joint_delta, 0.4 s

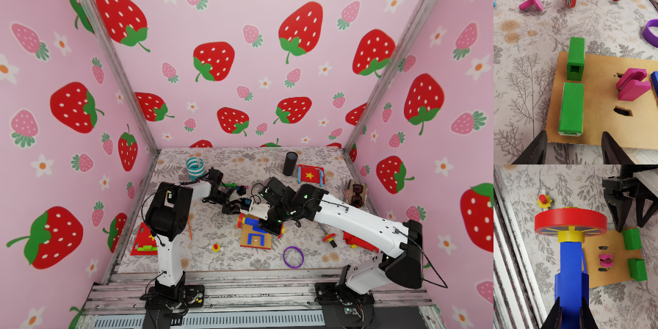R joints 57 86 81 -59 -5 -16, 182 0 198, 15 41 -90, 95 -30 2, 16. L joints -17 116 69 -28 54 67, 333 63 51, -9 -82 -56, -100 6 6, 49. Camera -132 66 863, 67 -2 -74, -2 -100 1

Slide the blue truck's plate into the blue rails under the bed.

R526494332679470479484 L499505514497535534499
